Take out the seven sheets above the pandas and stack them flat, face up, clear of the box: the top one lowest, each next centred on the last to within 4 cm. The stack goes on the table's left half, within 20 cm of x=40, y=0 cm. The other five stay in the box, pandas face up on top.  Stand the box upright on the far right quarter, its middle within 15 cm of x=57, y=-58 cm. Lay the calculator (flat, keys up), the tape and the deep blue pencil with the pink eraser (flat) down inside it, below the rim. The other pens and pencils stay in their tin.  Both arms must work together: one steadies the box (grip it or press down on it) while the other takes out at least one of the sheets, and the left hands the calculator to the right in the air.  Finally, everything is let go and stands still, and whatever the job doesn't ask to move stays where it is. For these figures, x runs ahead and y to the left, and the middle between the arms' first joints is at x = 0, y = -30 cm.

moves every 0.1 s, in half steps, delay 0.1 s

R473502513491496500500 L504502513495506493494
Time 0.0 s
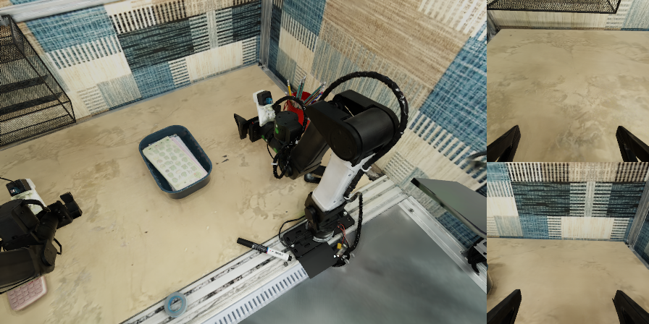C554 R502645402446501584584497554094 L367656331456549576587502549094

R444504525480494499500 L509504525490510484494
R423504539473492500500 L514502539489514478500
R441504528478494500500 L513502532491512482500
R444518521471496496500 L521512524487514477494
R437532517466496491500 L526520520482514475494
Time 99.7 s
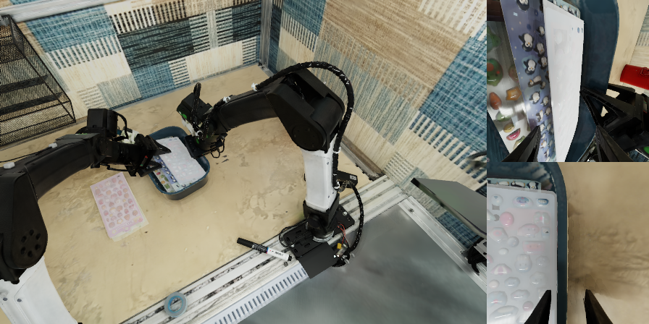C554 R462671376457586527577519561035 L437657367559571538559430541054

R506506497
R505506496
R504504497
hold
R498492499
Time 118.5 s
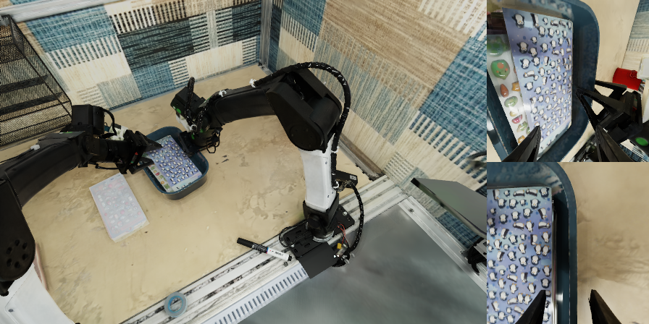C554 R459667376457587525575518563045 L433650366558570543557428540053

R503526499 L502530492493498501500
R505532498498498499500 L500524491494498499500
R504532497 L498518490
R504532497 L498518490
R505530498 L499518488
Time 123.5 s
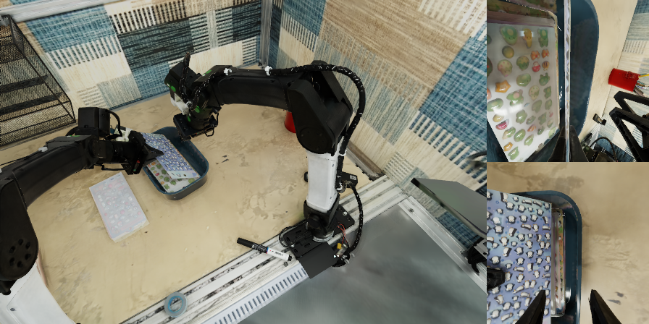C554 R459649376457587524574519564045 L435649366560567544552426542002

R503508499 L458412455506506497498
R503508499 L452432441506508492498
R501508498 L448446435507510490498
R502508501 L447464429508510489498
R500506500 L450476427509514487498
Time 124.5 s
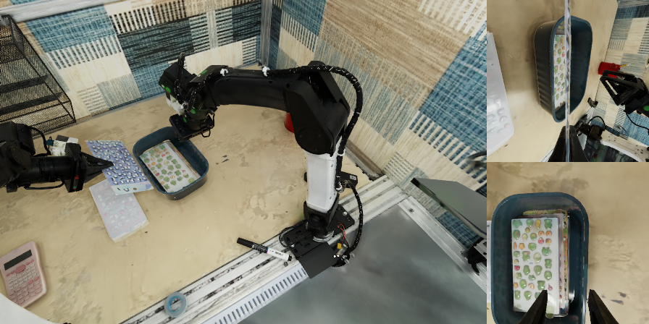C554 R454649371458587525573516567042 L408639346567557548545418536002

R428510456506508489494 L465504432519516481498
R438512463506510488500 L471518438516516481498
R439514461506510488494 L482544452513516480498
R443518459506510488494 L493560462511514479498
R448520462506510488500 L500560470512512481498
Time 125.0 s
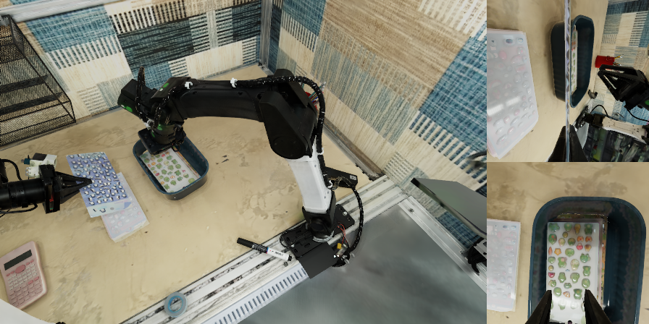C554 R438649362461588528572510569031 L398647337573549548541413527002

R466520474506510489500 L504538479510508485498
R480530483505510491494 L501524489510506489498
R488536489502510492494 L503518495509504491498
R484538492503510495500 L503522495507502490498
R483536489503508495500 L501524494505500491498
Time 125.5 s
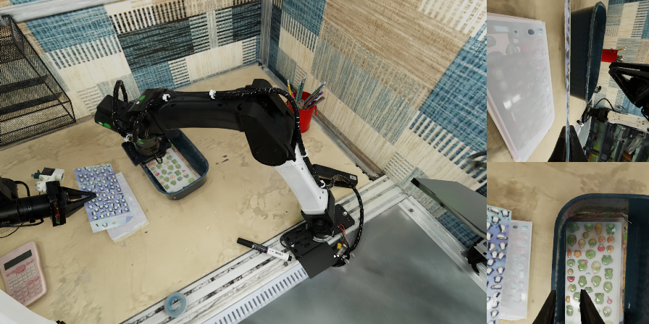C554 R432653357465589531574505567025 L398656334576545546539411522002

R483532489502506496500 L500518496505500491498
R482524491 L499512497505500491498
R483520493 L501510498505500491498
R482520495504506500500 L501508498503498490498
R479522493 L502508496503498490498
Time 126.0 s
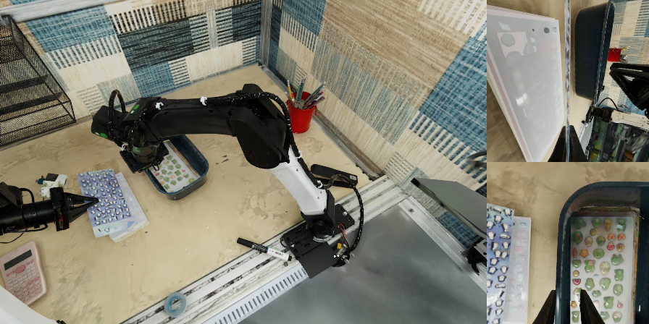C554 R431657355467589531574504567025 L397660334576545547539411521002

R479522493 L502508496503498490498
R482518495 L504502497501498489498
R487512500 L505498498501500489498
R487508502 L504492500500500491498
R487508502 L504492500500498491498
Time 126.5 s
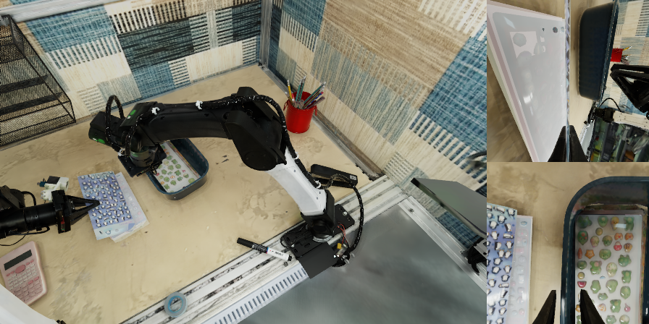C554 R430659354468589532575503566025 L397663333576545547539410521002

R491508500 L504488500500498491498
R495508497 L504488500500498491498
R498502499 L504490500500498491498
L504492497499498493498
L503494499
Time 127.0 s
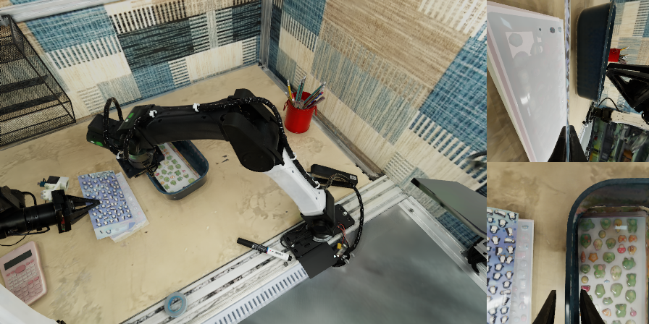C554 R428660354468589533576503565025 L397662334577542548537409520002

hold
hold
hold
hold
hold
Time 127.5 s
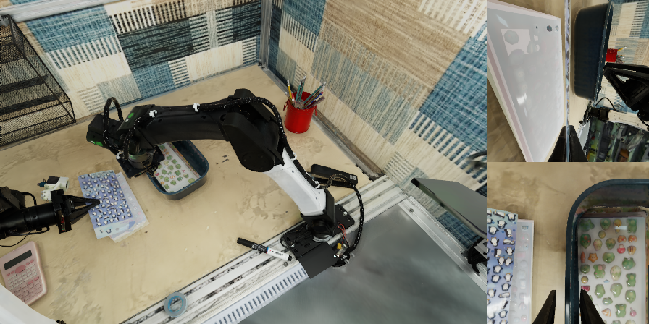C554 R428659354468589534576503565025 L397662334578541548536409521002

R496522500 L500508500
R489544499498502499500 L500516500
R489550499 L502518501498500504514
R497550496 L505518503497502505508
R502540496 L507516504495502509514
R506534497 L508516506495502513506
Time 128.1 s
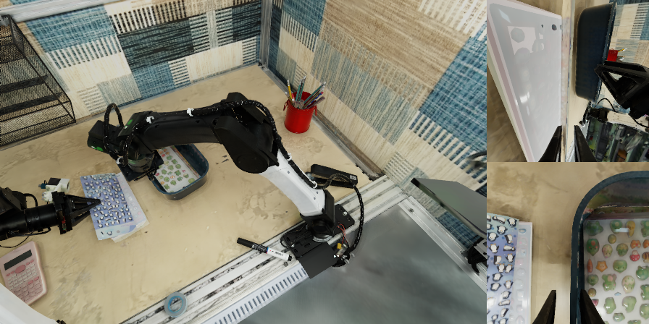C554 R426665355468588534576503565025 L397663334578541548534409523014

R507528495 L510520507494502515515
R510526494 L510518507495502518510
R510520494 L505510507498502517505
R512520495 L499502506501502516500
R513522493 L485496499503502515500
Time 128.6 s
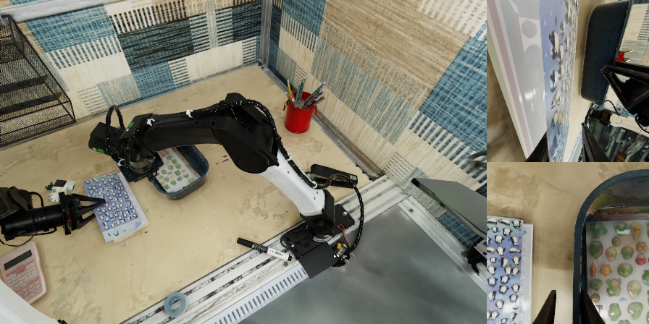C554 R425666355466588534576504564025 L399667334577544546535411527028

R514520494 L477494492503504515500
R512516495 L471494487506504514500
R505508496 L469494486504504513500
R502504496 L473498486502504513500
R501502498 L480502487501506512500
